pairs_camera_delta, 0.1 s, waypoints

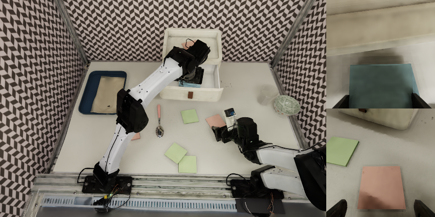R 275 79 930, -30 -32 90, 93 -31 20, 85. L 115 -139 892, 15 5 99, 97 16 -16, 75. Camera 859, -2 -57 -82

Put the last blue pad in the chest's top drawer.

R: position x=+0 y=+0 z=+0 rotation rx=+0.0 ry=+0.2 rz=+0.1 grip=+8 | L: position x=-1 y=+0 z=-1 rotation rx=-0.2 ry=-0.5 rz=+0.2 grip=+10
